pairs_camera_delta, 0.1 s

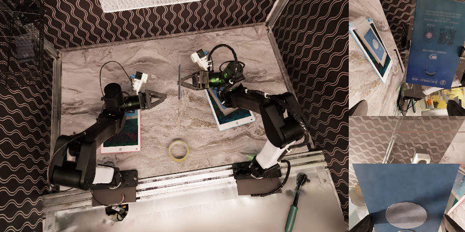R 30 -127 765, -99 8 -7, -7 -9 99, 76. L -48 -69 794, 97 -17 15, 15 -3 -99, 91. Camera 918, -2 -31 -95

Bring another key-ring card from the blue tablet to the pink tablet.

R: position x=+0 y=+0 z=+0 rotation rx=-0.2 ry=+0.1 rz=+0.0 grip=-3 | L: position x=+8 y=-18 z=-32 rotation rx=+7.8 ry=+4.4 rz=-0.5 grip=+1
